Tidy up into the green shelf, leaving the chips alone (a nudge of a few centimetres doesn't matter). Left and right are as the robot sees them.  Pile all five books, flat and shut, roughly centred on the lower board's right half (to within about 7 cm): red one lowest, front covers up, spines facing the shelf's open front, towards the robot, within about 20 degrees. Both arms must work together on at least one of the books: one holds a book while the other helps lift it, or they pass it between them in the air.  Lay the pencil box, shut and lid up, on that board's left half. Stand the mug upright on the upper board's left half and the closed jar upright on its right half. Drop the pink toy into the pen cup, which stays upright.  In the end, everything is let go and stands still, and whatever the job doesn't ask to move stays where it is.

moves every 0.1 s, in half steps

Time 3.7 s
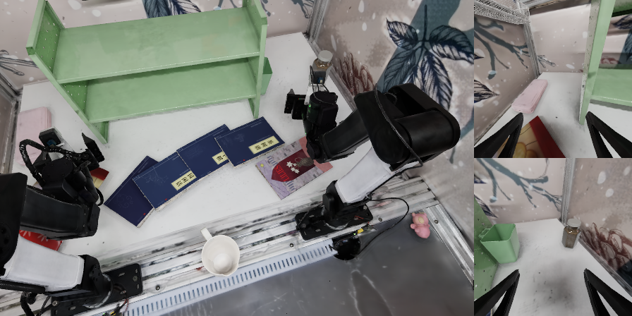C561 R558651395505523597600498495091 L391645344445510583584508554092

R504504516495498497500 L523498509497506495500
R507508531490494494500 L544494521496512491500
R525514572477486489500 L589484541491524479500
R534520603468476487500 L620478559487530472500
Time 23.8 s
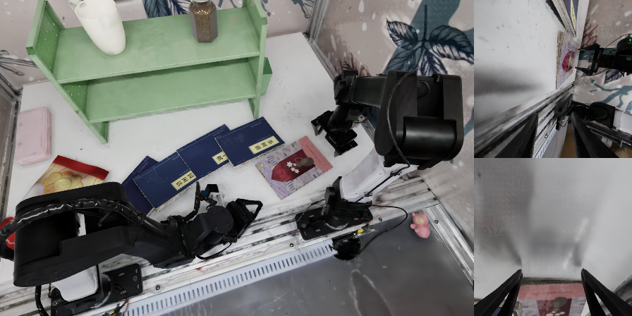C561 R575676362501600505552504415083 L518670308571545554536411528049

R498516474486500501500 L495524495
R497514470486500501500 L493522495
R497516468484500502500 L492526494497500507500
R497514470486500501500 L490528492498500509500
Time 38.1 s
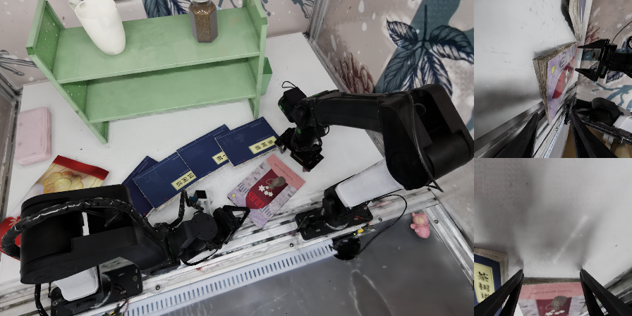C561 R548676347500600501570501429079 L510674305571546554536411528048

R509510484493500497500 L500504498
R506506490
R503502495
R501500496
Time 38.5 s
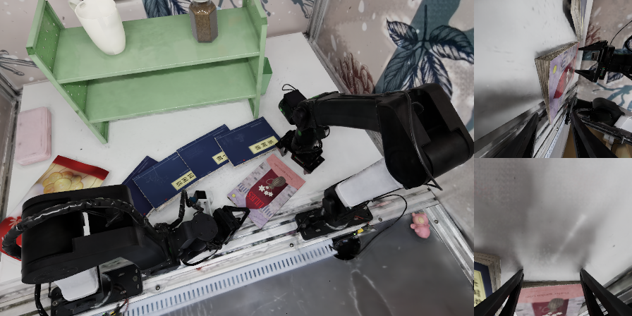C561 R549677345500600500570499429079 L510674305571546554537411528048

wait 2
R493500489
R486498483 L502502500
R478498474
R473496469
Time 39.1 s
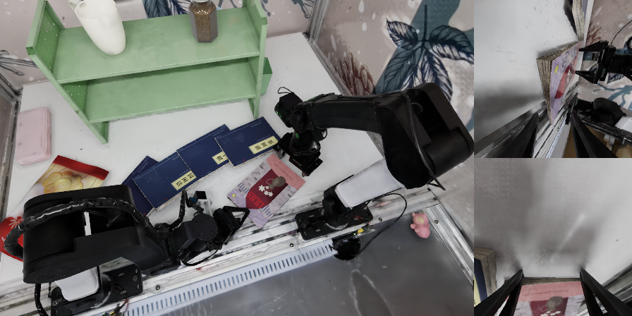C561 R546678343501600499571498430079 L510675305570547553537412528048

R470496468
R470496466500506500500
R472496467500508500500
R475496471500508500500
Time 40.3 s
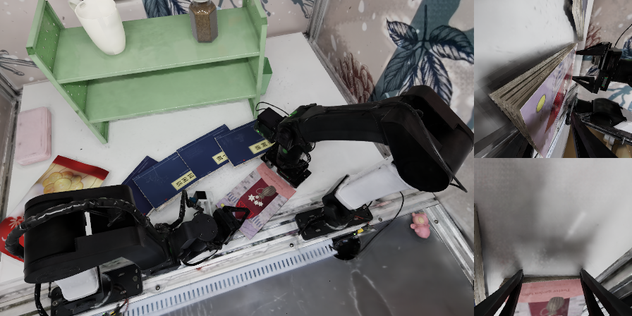C561 R538678335503600500571498429079 L510675305571546554537411528048

R495496495
R495496495
R497496495
R497498497
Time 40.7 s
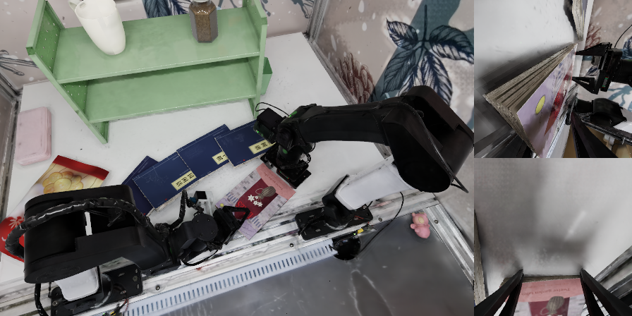C561 R538678334502600499570498429079 L510675305571546554537411528048

hold
hold
hold
L500494498503500497493
L497490497505500495493
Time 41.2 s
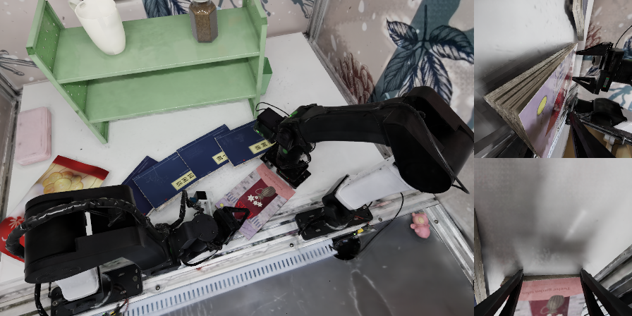C561 R538677334502600499570498429079 L510675304571547553537411528044

L495480497511500487480
L489468498516500478483
L487458499520498473476
L490446500523498468484
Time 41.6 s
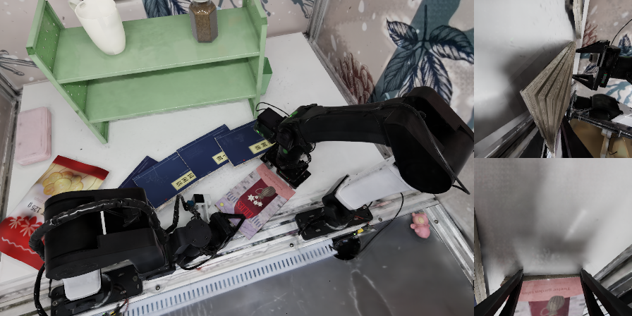C561 R538677334501600499570498428079 L509674303574540554532408524015

L497442503522496470489
L495454503516496482495
R508486506500500500493 L492468502510498491492
R517472511500500500493 L490488500506498499495
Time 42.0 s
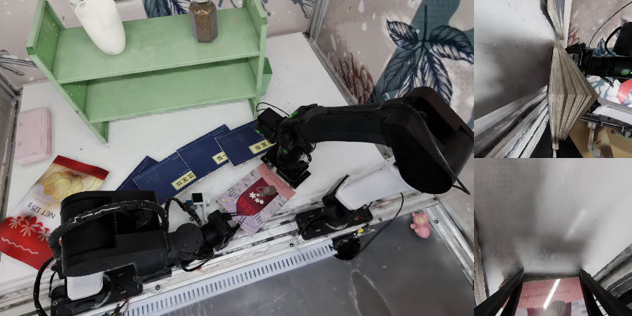C561 R538677334501600499570498428075 L510668303577527557521404518005

R533446519500500500480 L481476498508498498500
R544424529502498500483 L474464496507498496500
R540416530502496500486 L463432508512500489500
R537422520499494496495 L459404526514500480496
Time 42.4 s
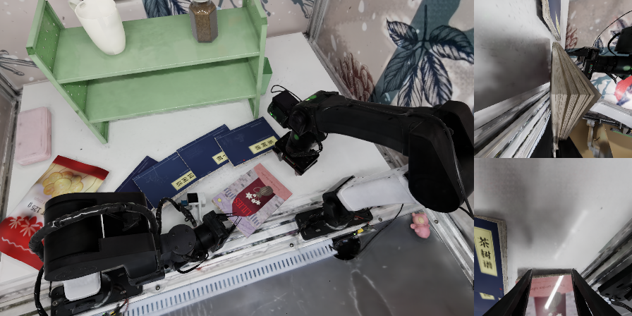C561 R543667338499600501568502426054 L507664303578525557520403515004

R526436506499494496500 L464392568513502475497
R519442502503496497500 L467398598511506475497
R506432509525508509500 L455412617508514480496
R501420522545520516500 L448418614509522484496
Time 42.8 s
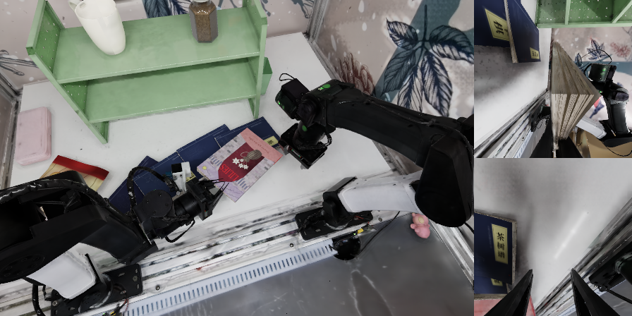C561 R544659339496600506567508427053 L497649323577513563507401512004

R493404534565534532507 L430414598511530485496
R491394543577544542507 L417410578513534487496
R473404553577542548500 L413414549516536490496
R457416563575536549500 L412416526517536494496
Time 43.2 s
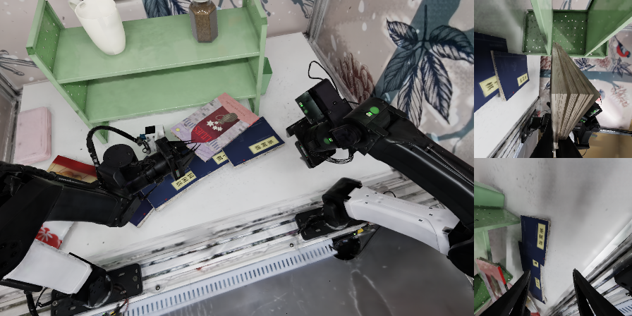C561 R541644341476587543551549429059 L480638342579506560501400508004

R423434583571522541500 L439434502516532496496
R395440600573510535500 L462448488514528497496
R372438595575502534500 L487464480512522499496
R357434582578496536500 L499470480510518500496
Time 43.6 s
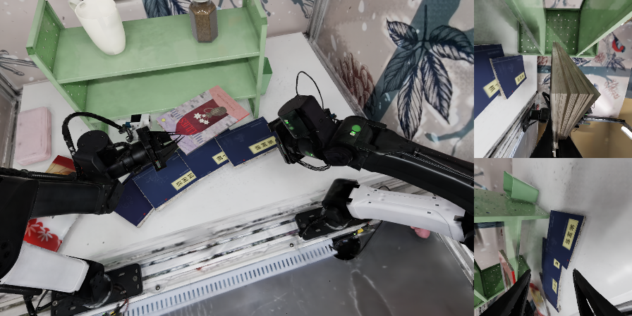C561 R526643349465569563546572447059 L473634342585504552501400507004

R358426553575494542495 L501470487512510499496
R363416531574496547495 L497466495514506499496
R384408504570498554495 L496466499514502499496
R400406486563502560500 L496466499514502499496
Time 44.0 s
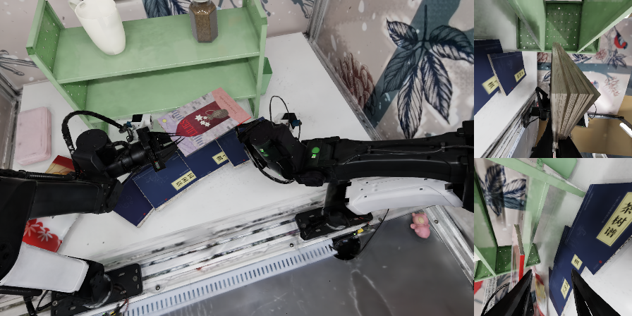C561 R506644348449545573542587475053 L473633341587504549501400506004

R430404471553506564500 L498472498512502499496
R452408462544510566500 L498482498508500498497
R479412460533512564500 L496492501
R497420462524514562500 L498496500
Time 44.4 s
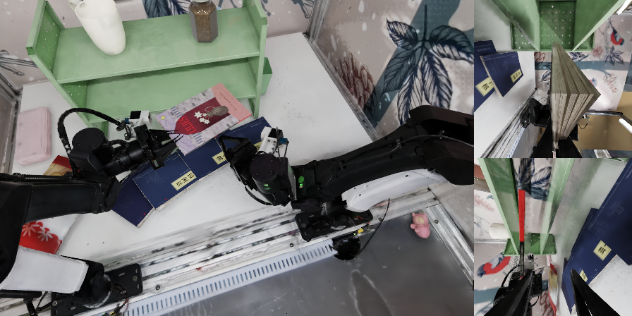C561 R496640338438519576524597495053 L473631341587502549500400503005

R509426477514514552500 L498496500
R514436491508514543500
R515444503506514534500
R512462508503512522500
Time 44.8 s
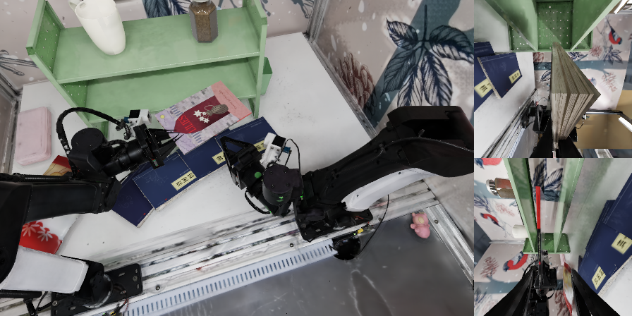C561 R497634335438506578508600499053 L473630341587501549500400501004

R508474508503510514500
R506478509502508510500
R506482507502506508500 L500504500
R503486505501506506500 L500504500
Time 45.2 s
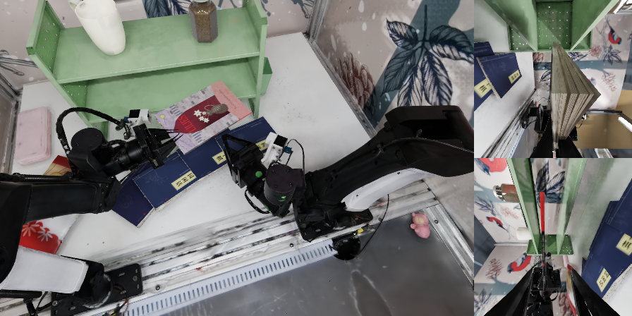C561 R497632335439503579504600499053 L473630341587500549500400501005

R503488505501506506500 L500504500
R501492504 L500504498
R500494502 L500504498
R498494500 L500504498
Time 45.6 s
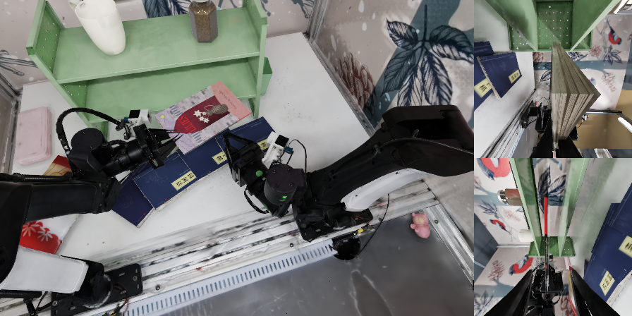C561 R498631336441501581502600500053 L473630341587500549500400501005

R498496498
hold
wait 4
R489498515
R480500529
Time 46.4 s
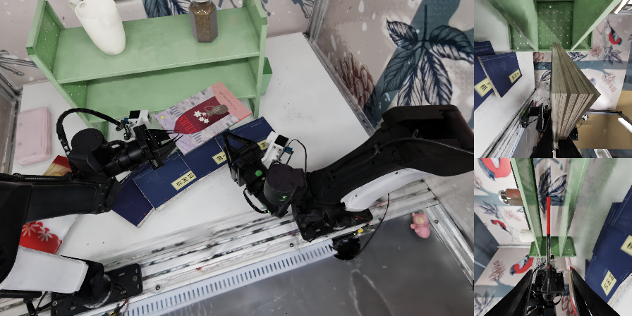C561 R497631337442501581502600500053 L473630341587501549500400502005

R468500548
R459500556
R458496549498492502500
R459496536499490504500
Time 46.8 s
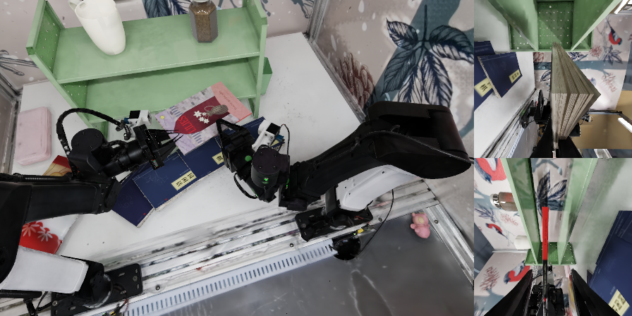C561 R493631346445502583504600500053 L473630341587501549500400502005

R471496517499490504460
R480498504499490504460
R491496498499492504466
R496500499498494502486
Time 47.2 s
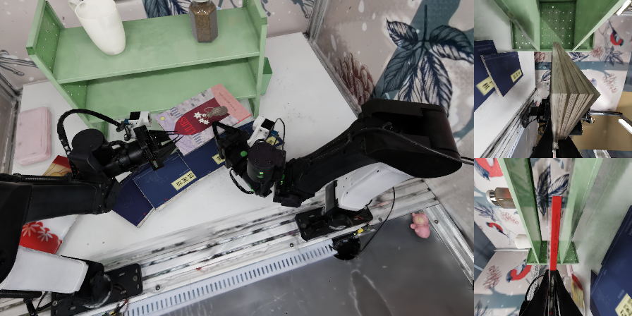C561 R490630348443501582501600500005 L473631341587502549500400503005

R498504500 L500494502
R498508500
R498506498 L500496502
R498508498 L502498502500500500540
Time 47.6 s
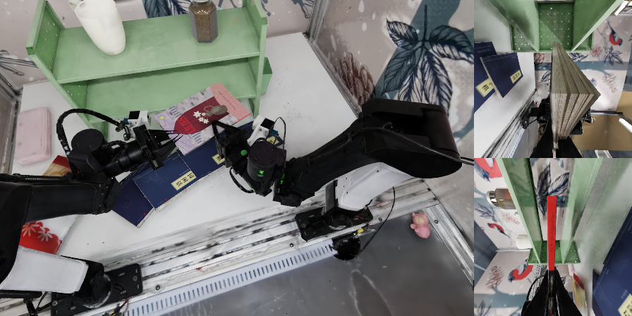C561 R490630348442501581501600499004 L473630341587501549500400502011

R500506498 L502498502502502500540
R500504498 L502498502502502500527
R504496501
R505490503500504508496
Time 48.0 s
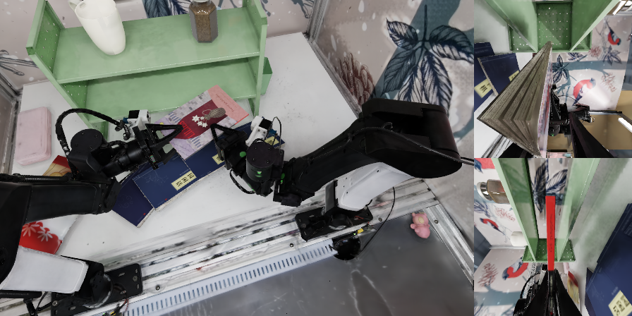C561 R489632347440504580506600499004 L473630341587500549500400501044

R507490503500504508496
R507490503500504508496 L484504491
R505492503499502506496 L465506481
R502492502499502506496 L429510475502494510500
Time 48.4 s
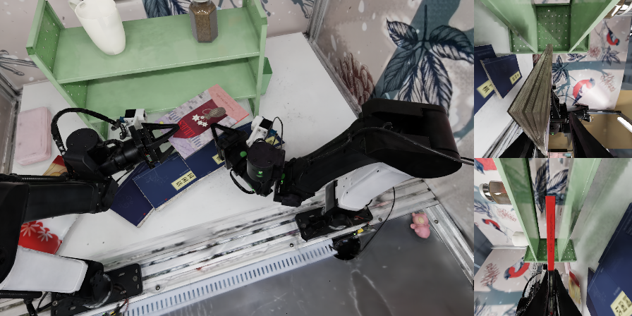C561 R489632347440503580504600500004 L469629341587500550500400500044

R502494502 L408514466506490517500
R500496518498510502496 L405524487512480536508
R498498535498516500496 L412542510515472550508
R490502572498530498496 L415570523514470573510
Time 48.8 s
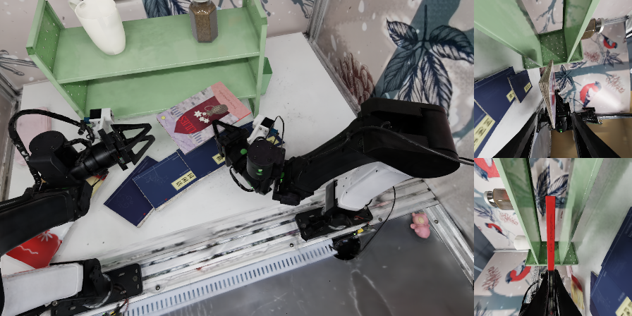C561 R490631351444502583502600499004 L453628341579507561516402490053

R479500597498540498496 L411584533512468590507
R474500612496544499496 L403596514508474607510
R479500614495546497496 L399606490500484619507
R482504611493540495496 L399618451488500626510
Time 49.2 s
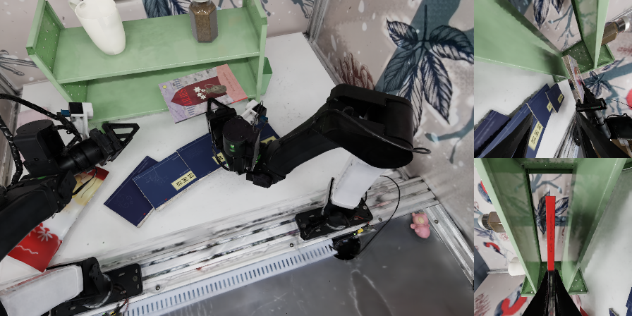C561 R487629368465502594500600498004 L439636346558533574561422487065

R481514607490536492496 L401622424476512629507
R482526601485526489496 L410616385465534627509
R479534597483518488496 L418608355454552623506
R479540587480508486496 L432592329448570612500
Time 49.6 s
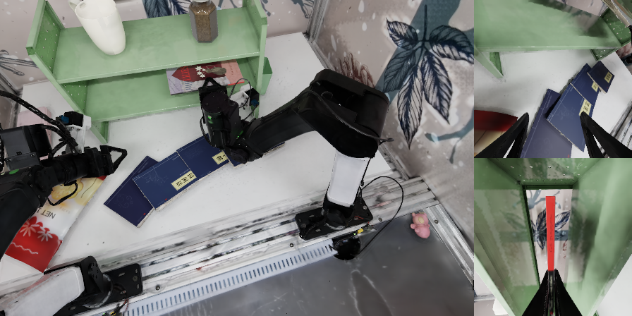C561 R485629385481506598499600494004 L424648334534569564594469484076

R475544580478500486496 L444580310439580600500
R474548555477494487496 L464562305436586580500
R474548539475492487496 L475546311437586564500
R478550519475492487496 L487532343446570543500
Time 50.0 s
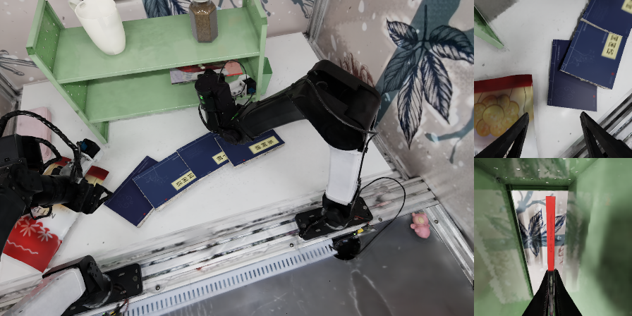C561 R484632395482514597502599486004 L417655312518591536589501454076

R480550513477494489496 L493522370453556529500
R483550508481494490496 L500514410467536516500
R488550509486496491496 L502510438475522508500
R489540507490498492496 L502506456482512504500
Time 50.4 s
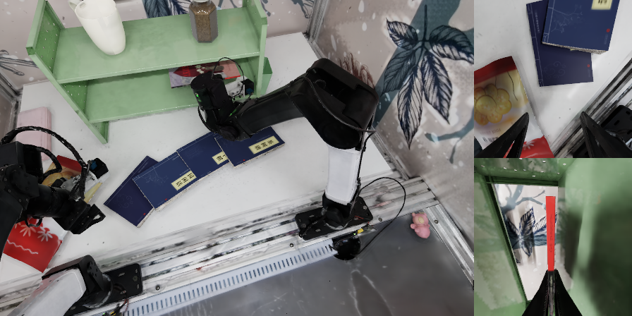C561 R483637396481522596505598479004 L416657303514597522579503439076

R489526507492498494496 L505504466486508501500
R489516505495498495496 L504502470487504499500
R489510505 L504502474489502498500
R489510505 L505502476491502498500
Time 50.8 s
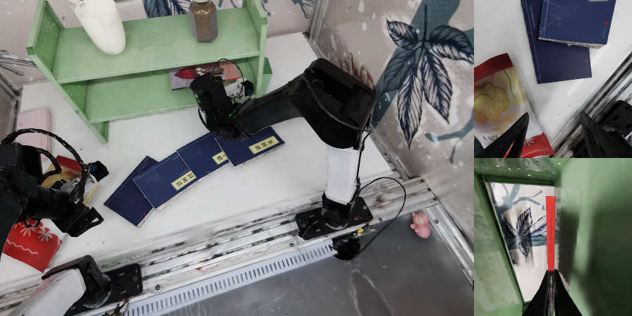C561 R483639396481523596506597478004 L416657301513597519578502437076

R491510506 L504502483494502499500
R493510504 L504502489
R497510503 L503502495
R498506500
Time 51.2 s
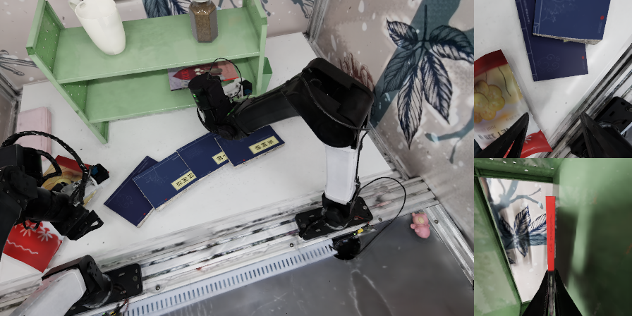C561 R482640396481525595507597476004 L416657299514598517577500437076

hold
hold
hold
R500496502498500500514 L499524504500500500500
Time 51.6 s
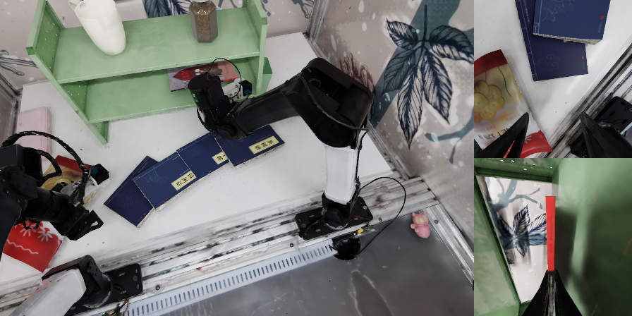C561 R481640396481525595507597476005 L416657299514598517577500437076

R499492504496500501512 L495546507500504500500
R501494504492500500524 L495582507500508498500
R502496500485500497514 L493602514500510500500
R504506491473498492508 L494592518504508501500
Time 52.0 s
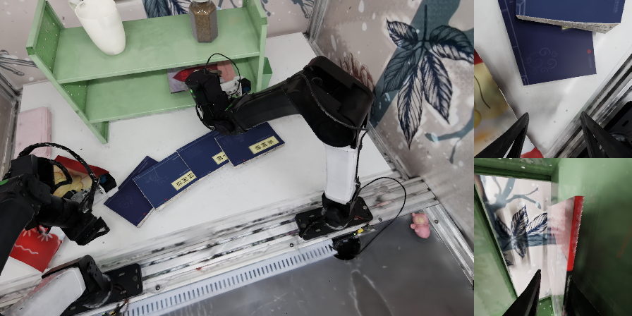C561 R481640397481529594508596472029 L416669297516598512576496435076

R507510484462498488500 L493572524509506502500
R509508477459494481500 L492546528513504505500
R514506470455492475500 L494534526513504503500
R518510463458488467500 L498524517509502502500
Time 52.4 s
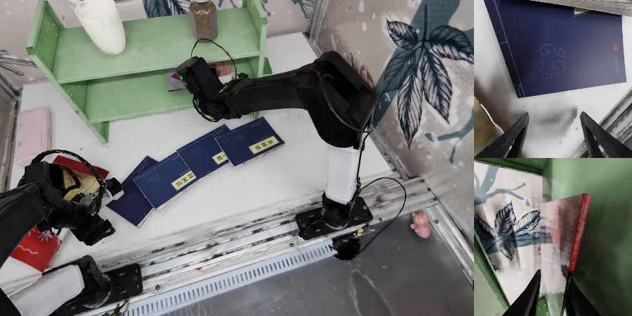C561 R479640397482546587515588456029 L415677300515598515575499434076

R523514456459486462500 L498516509
R526516441468482460500 L501510504
R529514430476480458500 L502508502
R532510417488482466500 L503508497
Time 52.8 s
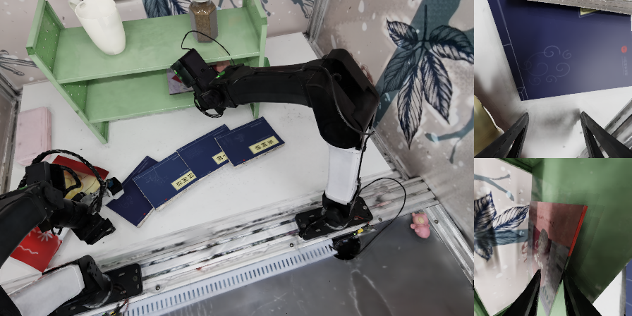C561 R481642391485561577531577445029 L415678301514598517575500434076

R530500407497484476500 L503508497
R535488392513490487500 L503508497
R544482385529498493500 L504504499
R568484413530504495500
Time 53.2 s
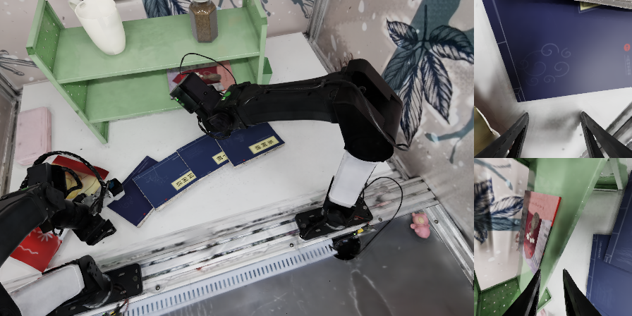C561 R484642373481560578542577451029 L415679300514598516575500434076

R587480448526508496500
R634494502496510493506
R669510531470508486506
R698532514444504486508
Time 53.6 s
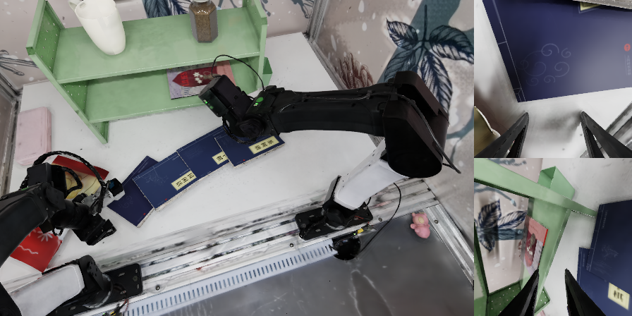C561 R504638374486560579536577447036 L415679301514598516575500434076

R701556471423494487505
R665578432416482492500
R633588416418478500500
R594612454428472498468
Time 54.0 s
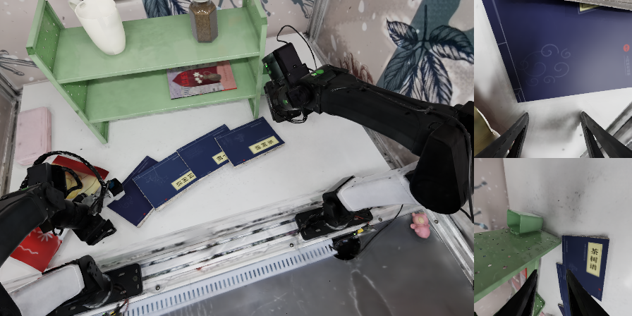C561 R532643374487582556532557424032 L415679301514598516575500434076

R569624497439468495468
R542628523455466494483
R524620534470466496500
R504590526490470502500
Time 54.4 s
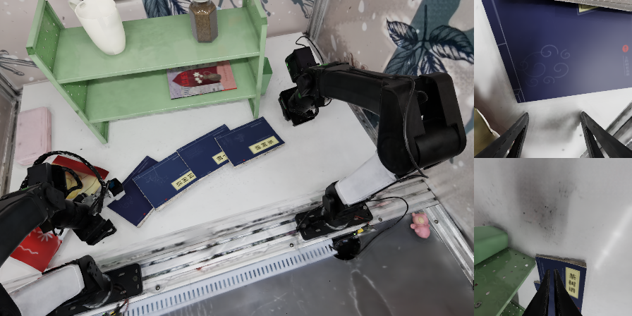C561 R542663379486594532540534415004 L415678301515598516575500434076

R493578514499478504500
R490570500503484503500
R494568491500490500500
R498556490500492500500
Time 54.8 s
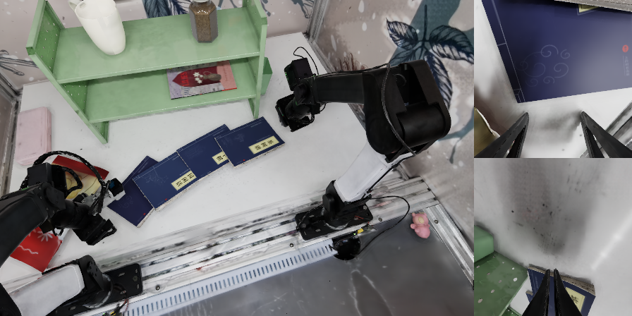C561 R541673380483594531544535418004 L415678301515598516575500434076

R498546490
R499532488
R501522485
R502516483
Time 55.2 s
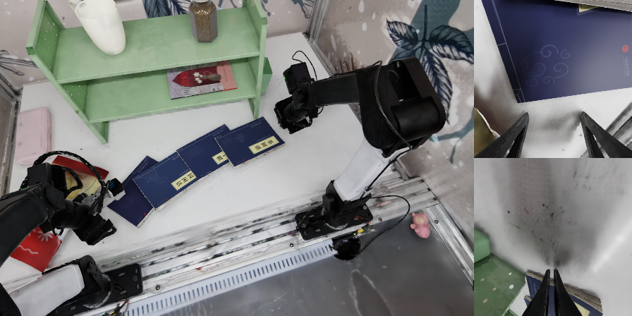C561 R541676382482593533545538419004 L416678301515598516575500433076

R504516481495496497500
R505518478493496497500
R505518476493498497500
R503516479493498497500
